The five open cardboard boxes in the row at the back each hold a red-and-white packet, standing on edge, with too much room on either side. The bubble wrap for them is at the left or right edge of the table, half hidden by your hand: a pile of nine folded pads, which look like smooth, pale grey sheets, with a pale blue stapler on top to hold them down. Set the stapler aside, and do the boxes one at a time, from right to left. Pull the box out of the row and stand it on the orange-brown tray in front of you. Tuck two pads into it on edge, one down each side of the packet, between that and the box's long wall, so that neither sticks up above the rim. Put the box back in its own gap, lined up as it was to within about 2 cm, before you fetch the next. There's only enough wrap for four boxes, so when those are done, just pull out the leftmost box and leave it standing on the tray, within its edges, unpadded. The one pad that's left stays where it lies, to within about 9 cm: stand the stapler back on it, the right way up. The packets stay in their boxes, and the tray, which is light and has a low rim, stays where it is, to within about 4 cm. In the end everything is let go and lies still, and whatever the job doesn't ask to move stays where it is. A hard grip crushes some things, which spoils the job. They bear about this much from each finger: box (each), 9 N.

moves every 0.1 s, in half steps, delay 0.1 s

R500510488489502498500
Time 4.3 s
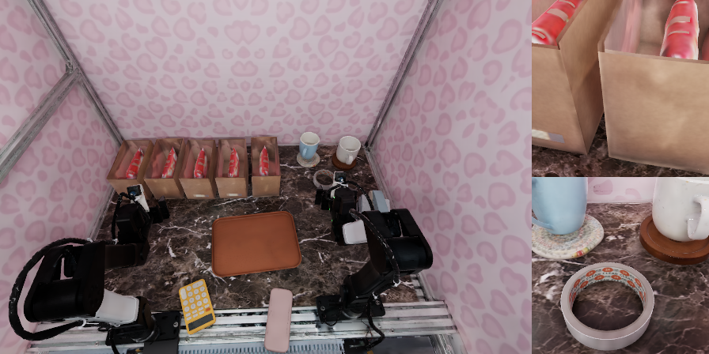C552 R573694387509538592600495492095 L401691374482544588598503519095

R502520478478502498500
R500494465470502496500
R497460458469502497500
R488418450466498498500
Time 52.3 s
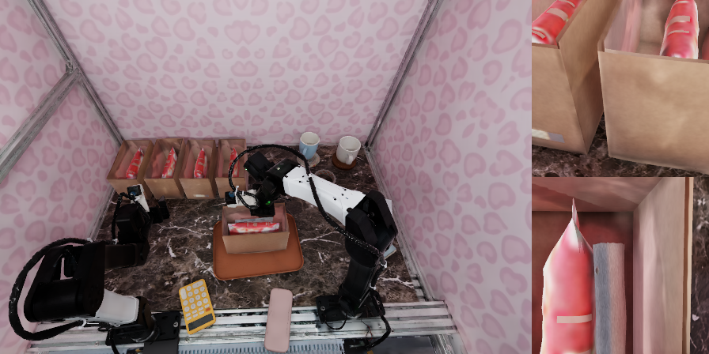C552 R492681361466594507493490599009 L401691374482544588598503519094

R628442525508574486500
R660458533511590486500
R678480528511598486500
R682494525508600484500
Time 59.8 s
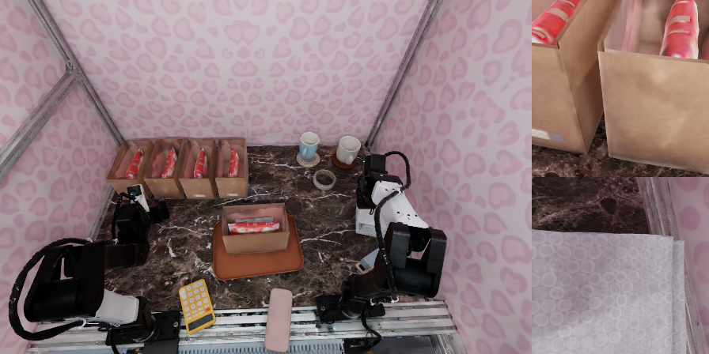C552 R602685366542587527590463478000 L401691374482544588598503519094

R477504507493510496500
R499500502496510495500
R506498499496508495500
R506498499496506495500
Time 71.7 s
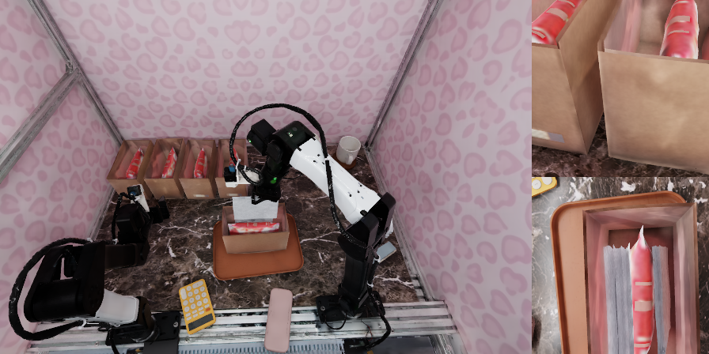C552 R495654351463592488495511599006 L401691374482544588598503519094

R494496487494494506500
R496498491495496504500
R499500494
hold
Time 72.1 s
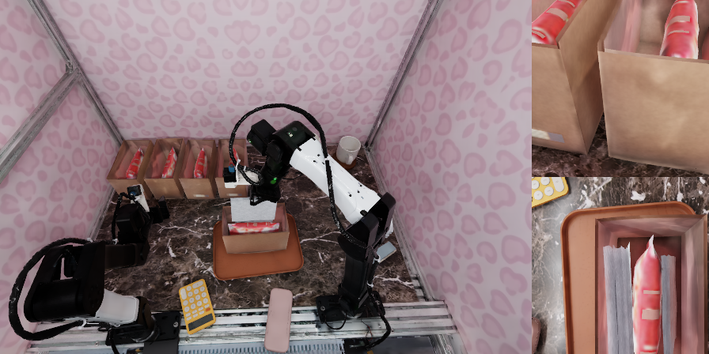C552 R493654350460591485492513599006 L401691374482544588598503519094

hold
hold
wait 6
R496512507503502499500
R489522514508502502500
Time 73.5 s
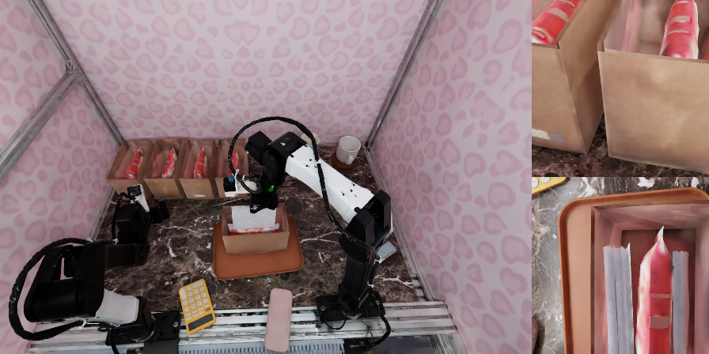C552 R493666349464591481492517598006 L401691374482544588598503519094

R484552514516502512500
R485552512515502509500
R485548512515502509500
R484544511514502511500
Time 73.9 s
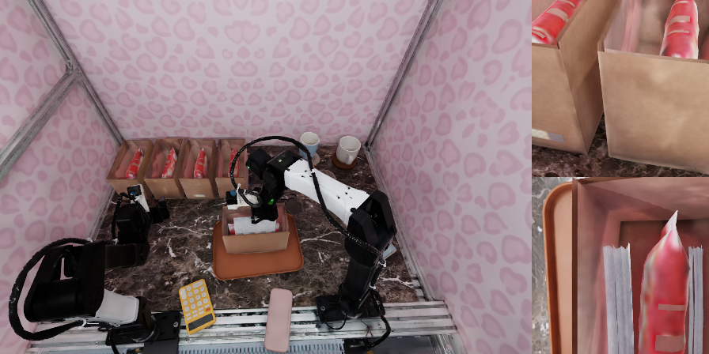C552 R494681347465592481492517598006 L401691374482544588598503519094

R485542509513502510500
R486540508514502508500
R490530501510502506500
R496522495507500504500
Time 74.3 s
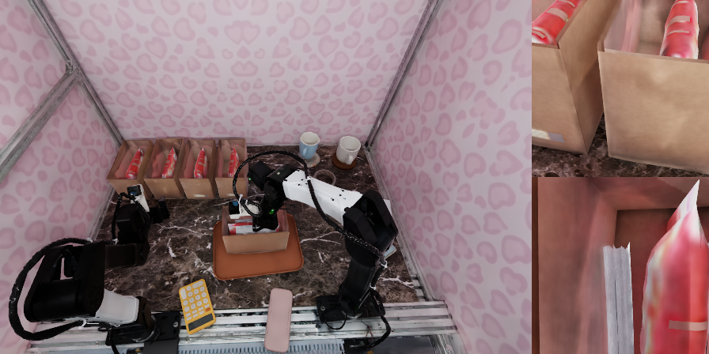C552 R495690346465592481492517598006 L401691374482544588598503519094

R494504501507502504500
R491490506509502505500
R490484508509502505500
R491484506509502505500
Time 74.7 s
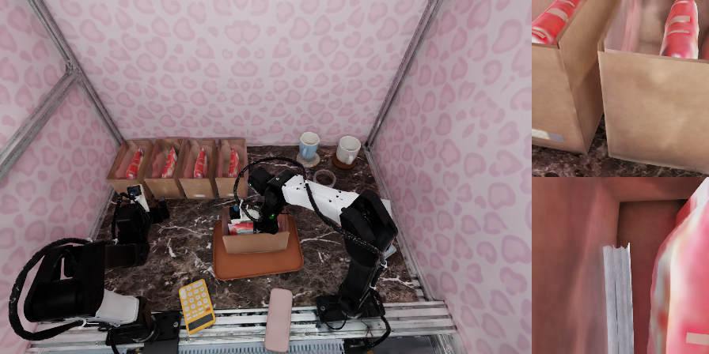C552 R495694345465592481492517598006 L401691374482544588598503519094

R492484505507502504500
R492484505507500504500
R495486504507500504500
R497490505
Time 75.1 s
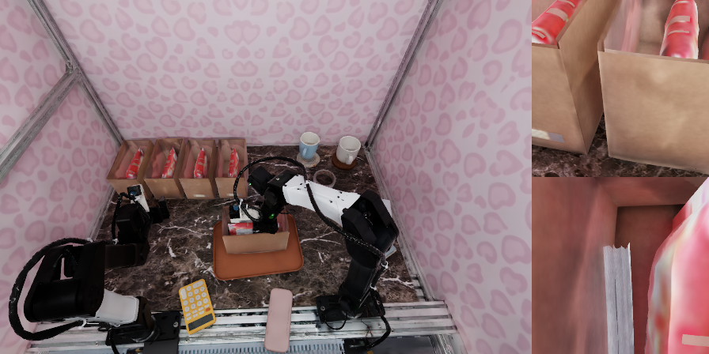C552 R494693345464592482492516598006 L401691374482544588598503519094

R498494503
hold
hold
hold
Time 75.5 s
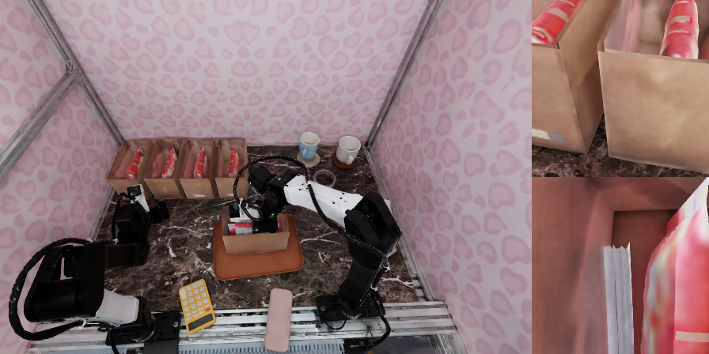C552 R494692346463592484492514599006 L401691374482544588598503519094

R500502500498500499514
R500502500498500499508
hold
hold
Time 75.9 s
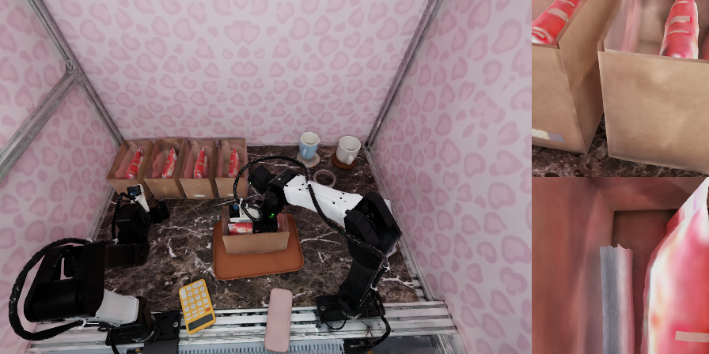C552 R494692346464592484492514599015 L401691374482544588598503519094

hold
hold
hold
hold
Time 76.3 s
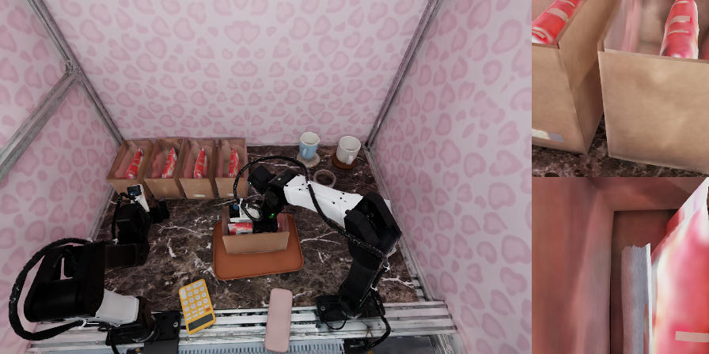C552 R494692346464592484492514599014 L401691374482544588598503519094

hold
R503490495496500495500
R509480489492500490500
R512444484490498489500
R518420478490496489500
R538402495496492495525
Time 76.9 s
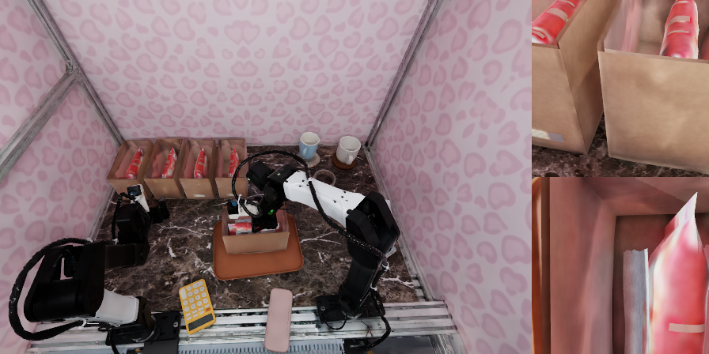C552 R493683346464592483492515599014 L401691374482544588598503519094

R560400509500488500525
R597416534506488506514
R624426555510490511500
R628436555512492512500
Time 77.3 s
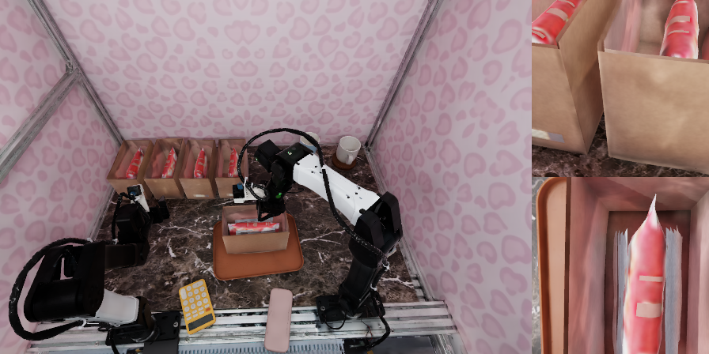C552 R501671353463592486490511599039 L401691374482544588598503519094

R612440550513492513500
R576452533512494512500
R550464522508496510500
R522476502503494507500
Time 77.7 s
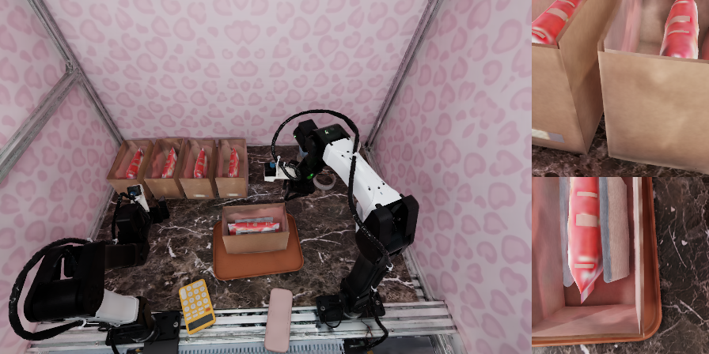C552 R519663365458591494494503600039 L401691374482544588598503519094

R510484492501496506500
R503490488500496504500
R503494488
R505494489
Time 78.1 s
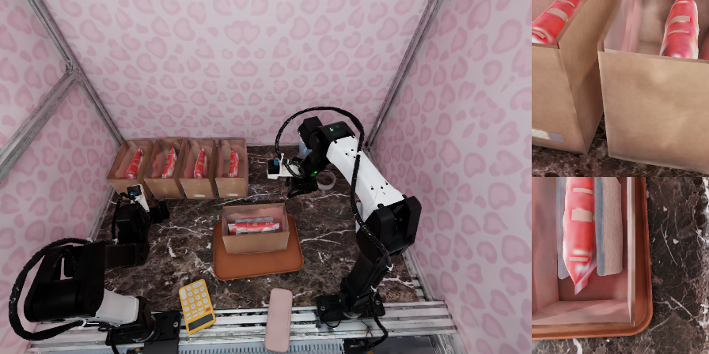C552 R520661366458590496492501600039 L401691374482544588598503519094

R505494489
R505494489
R505496489
R502498492
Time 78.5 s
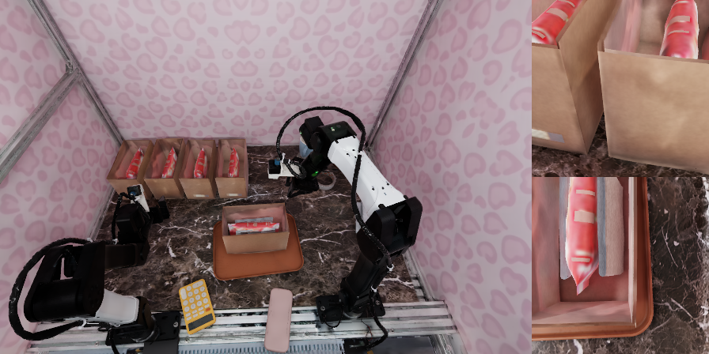C552 R520660365456590495491501600039 L401691374482544588598503519094

R500500496
hold
hold
hold
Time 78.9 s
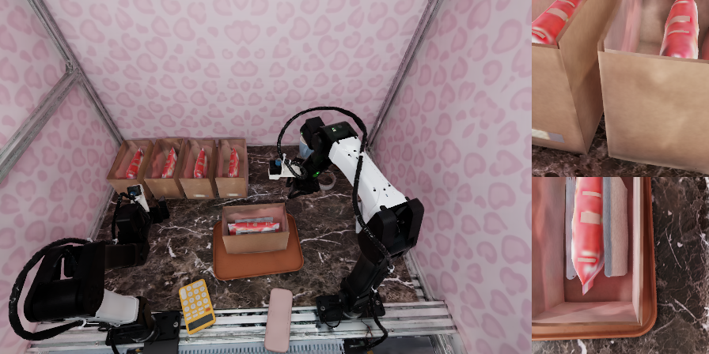C552 R521660364456590495491501600039 L401691374482544588598503519094

R488508512502502501493
R475512525505506503493
R447530536507508504495
R422544546507508504500
R400562544505506503500
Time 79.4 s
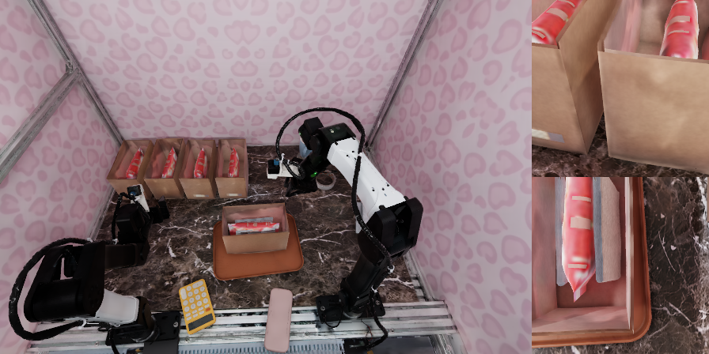C552 R516662366454589497493499600032 L401691374482544588598503519094

R393574547503506502500
R409578540503506499500
R425576534504506498500
R444570526506506499500
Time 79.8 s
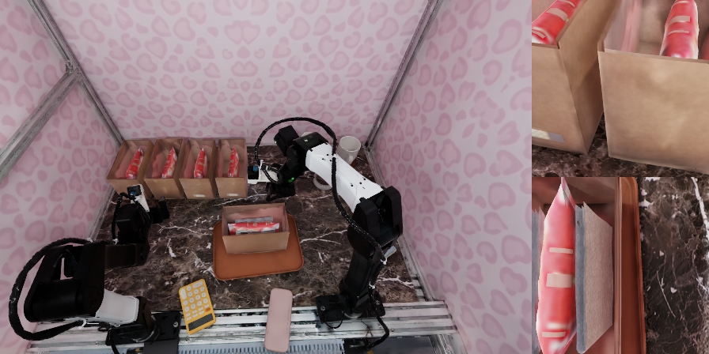C552 R503672368454588495491501600032 L401691374482544588598503519094

R454566521506504499500
R462564519506504499500
R463564517504504498500
R470558514
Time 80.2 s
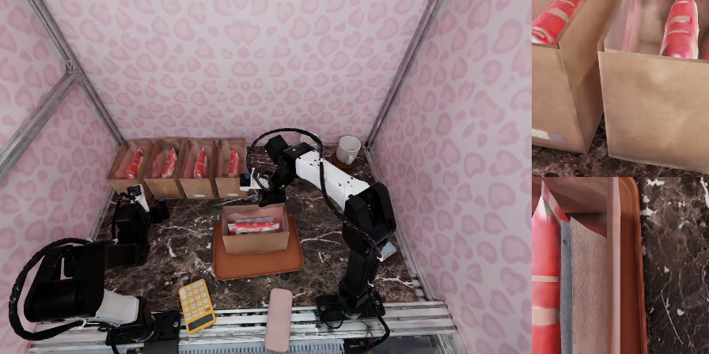C552 R498681368454589494492502600032 L401691374482544588598503519094

R475552513503502495500
R481546512
R484542511
R489536507500502496474
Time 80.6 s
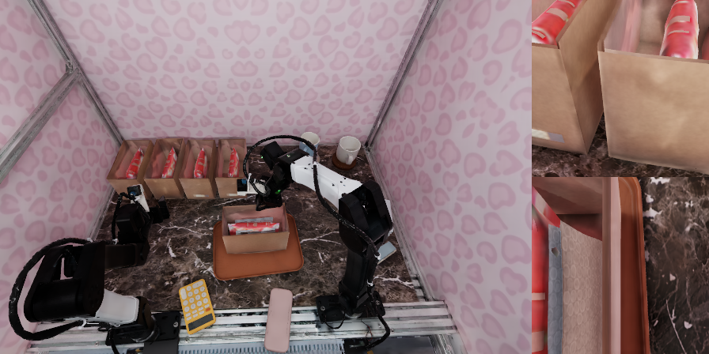C552 R496687368454589494492502600032 L401691374482544588598503519094

R489528507500502496474
R490518501493502493488
R491514495485502493500
R492514498484502492500
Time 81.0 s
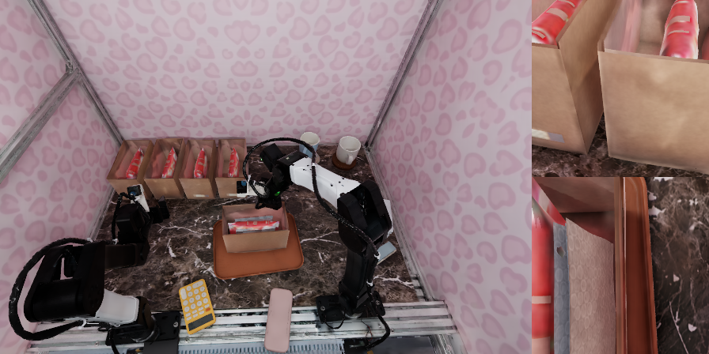C552 R496688368455589493492504600004 L401691374482544588598503519094

R493514496481502493500
R499500494484504492500
R502488492486504492500
R504456500493514493500
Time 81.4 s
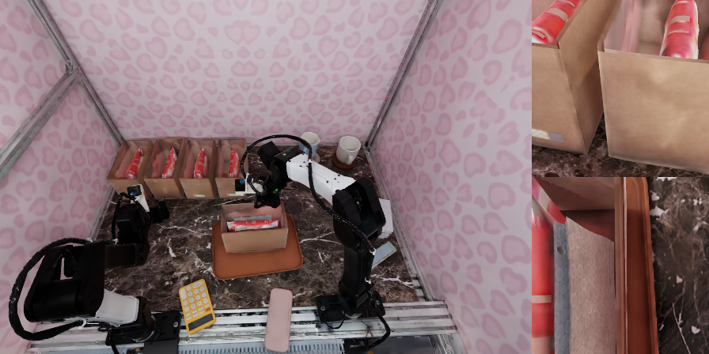C552 R496688368457590488492509599004 L401691374482544588598503519094

R502426513499524497500
R509418531508552502500
R520420540513574506500
R537432532513590506500
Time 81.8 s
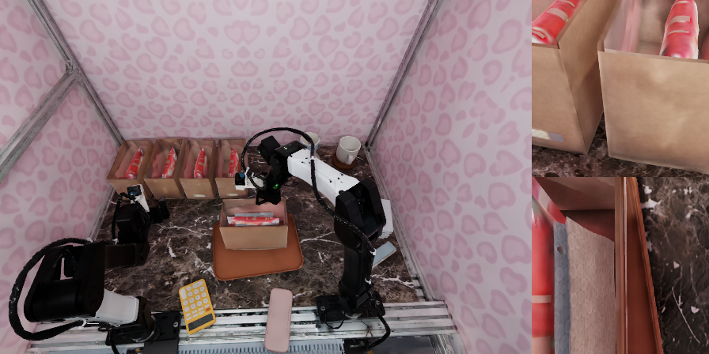C552 R499681369459591494509510599004 L401691374482544588598503519094

R545442530513596506500
R549458528512600507500
R549466528512602507500
R546470524513602506500
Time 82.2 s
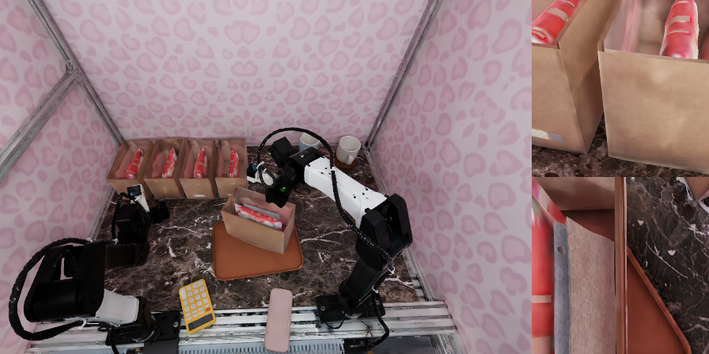C552 R511677366465593513551508586004 L401691374482544588598503519094

R542466523515602507500
R538464519519602507500
R535466512519600507500
R530466509521600508500
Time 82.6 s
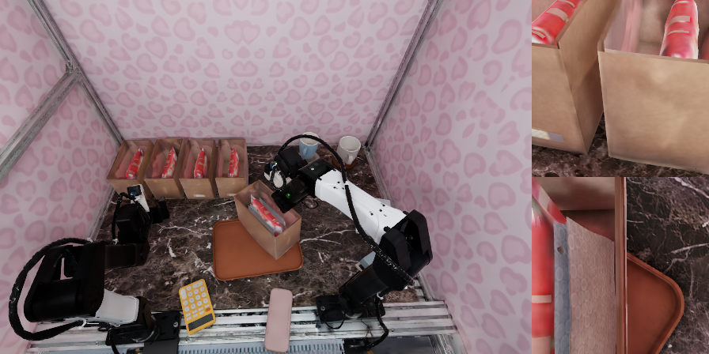C552 R521677362477594525581504559004 L401691374482544588598503519094

R531466507521600508500
R521468504521590508500
R515468502519580507500
R501468510518556509500
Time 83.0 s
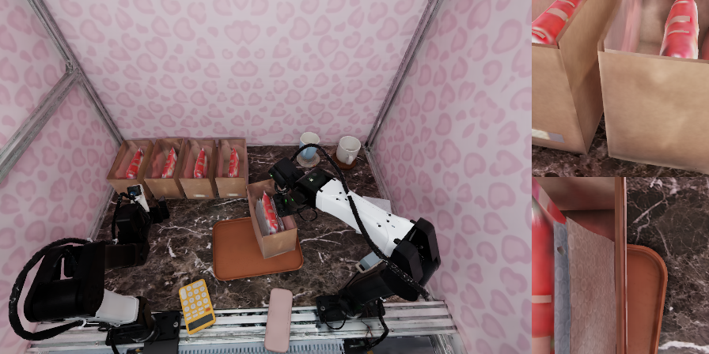C552 R526676355492594535598501519004 L401691374482544588598503519094

R492466516520536510500
R487464525520522510500
R485464528521514508500
R486464531521510508500
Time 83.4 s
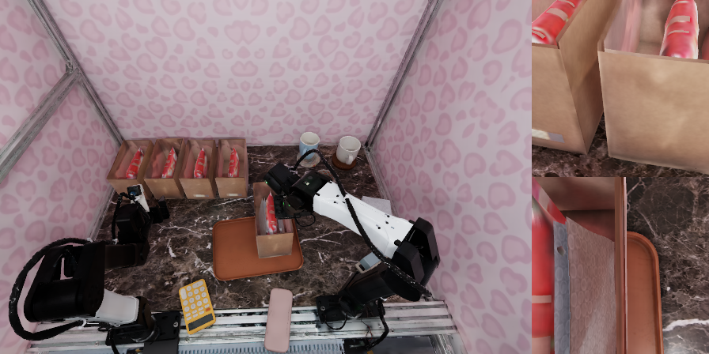C552 R527676352496594535600501508004 L401691374482544588598503519094

R485464533521508508500
R485462533521508508500
R485464533521508508500
R485464533521506508500
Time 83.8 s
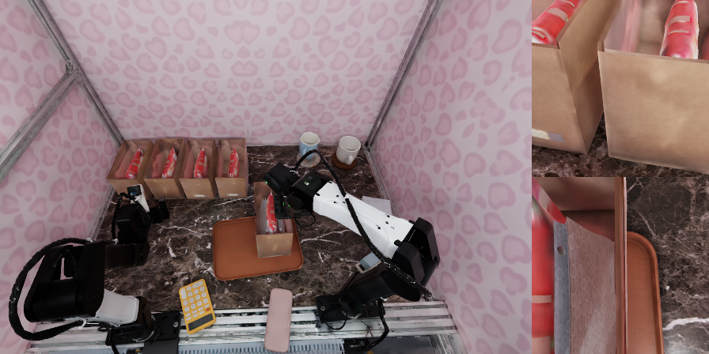C552 R527675353497593536600501505004 L401691374482544588598503519094

R486472527517504506500
R491482518511502505500
R495490509507502504500
R498496503
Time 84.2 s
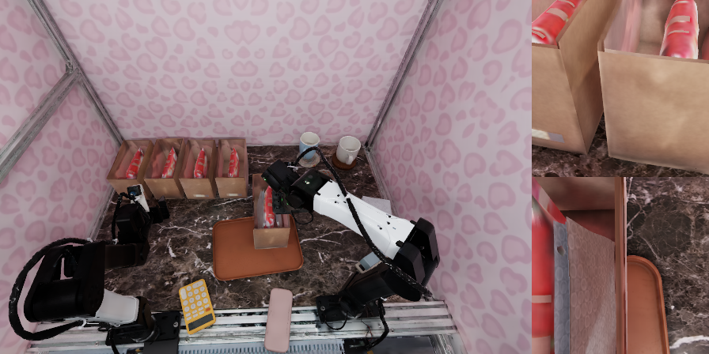C552 R526672356495590543600503504004 L401691374482544588598503519094

hold
hold
hold
hold
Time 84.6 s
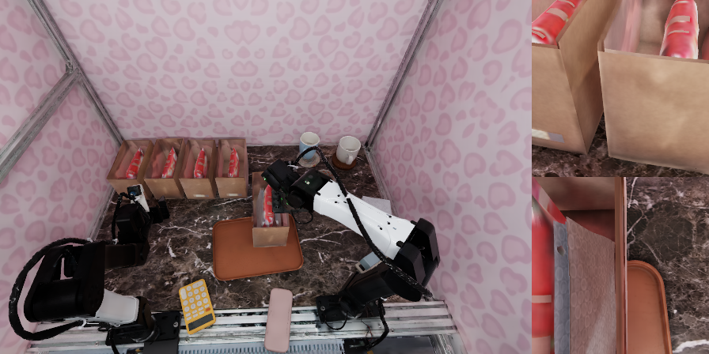C552 R525672356495590544600504503004 L401691374482544588598503519094

hold
R501504498
R501504498
R501504498
R495504511498496499500
R491502525498492499500
R488502561498492499500
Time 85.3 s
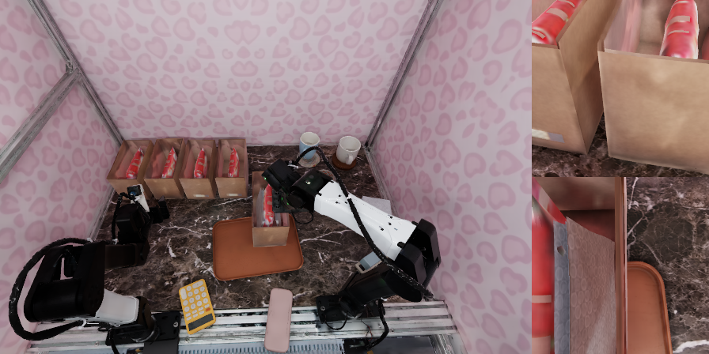C552 R525671356494590544600504504004 L401691374482544588598503519094

R486504592498490499500
R485506620498492499500
R485506627497492501500
R483506626496490500500
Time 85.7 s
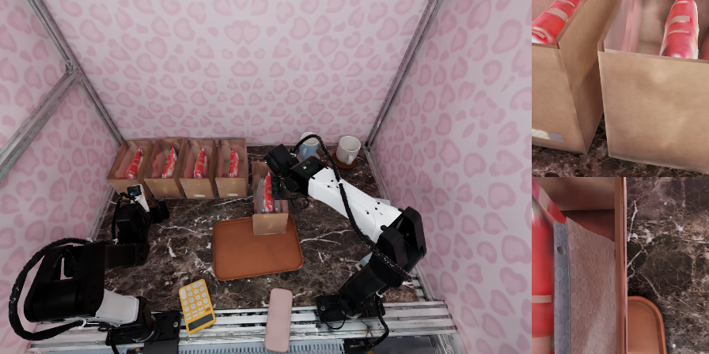C552 R525672370495590544600503504004 L401691374482544588598503519094

R485508623496490500500
R488512619494490499500
R492516615491492499500
R492518615491492499500
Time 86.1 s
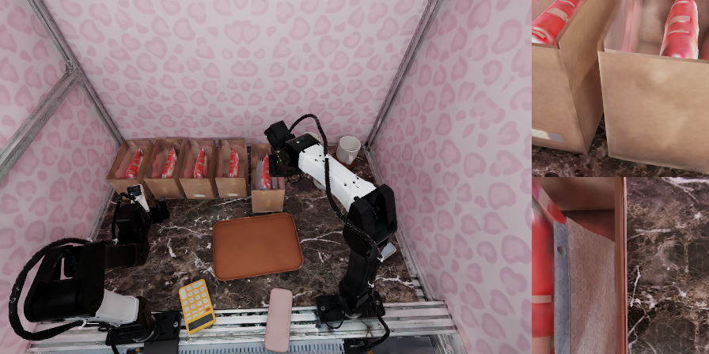C552 R523671394495589545600504504004 L401691374482544588598503519094

R492522615491494499500
R491536602494494501500
R491552591496494502500
R494568560496494502500
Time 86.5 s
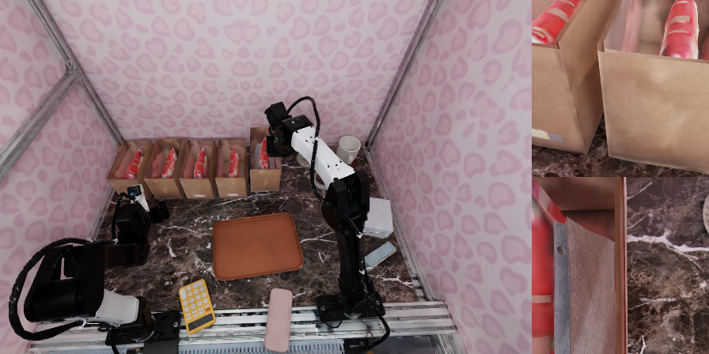C552 R522673413494588547600505503004 L401691374482544588598503519094

R492572547498494503500
R493572531498494503500
R493574524
R496576514494496501500
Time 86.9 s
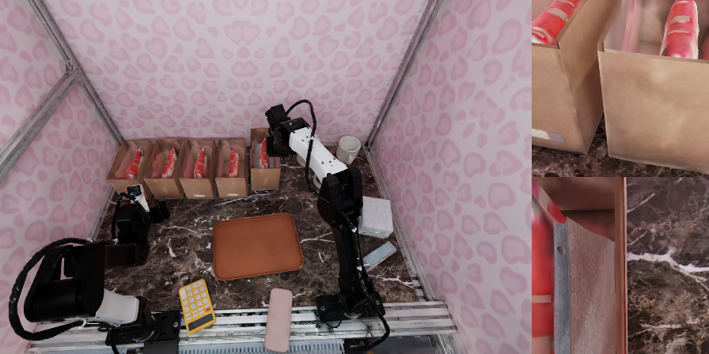C552 R522680418494588547600505504004 L401691374482544588598503519094

R498572508493496500500
R499562506493496500500
R500556504493496500500
R501550503493496500500
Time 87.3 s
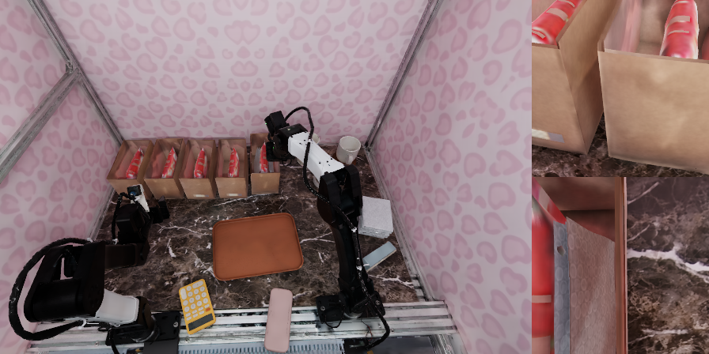C552 R522685418494589546600504504004 L401691374482544588598503519094

R502544501493498500500
R502540501493498500509
R502534501493498500509
R503536499491496499506
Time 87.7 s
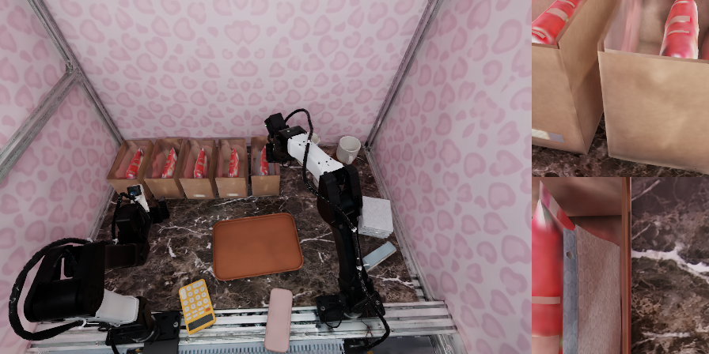C552 R521687419494588547600505504012 L401691374482544588598503519094

R504538493489496498500
R505540491488496497500
R505538491488498497500
R507528481484498495500
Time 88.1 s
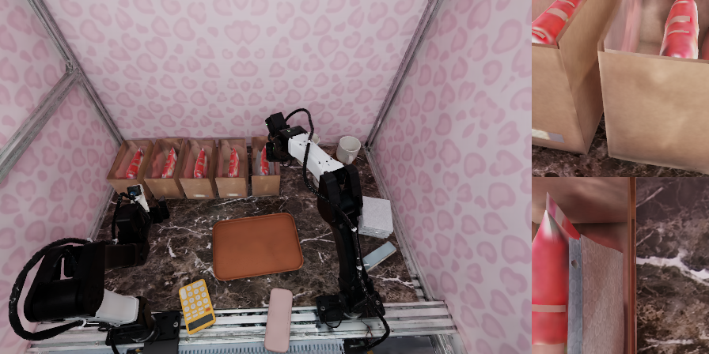C552 R521688419493588546600506505012 L401691374482544588598503519094

R511510471485498493500
R512472465487498494500
R511438467493500496500
R506408475500498500500
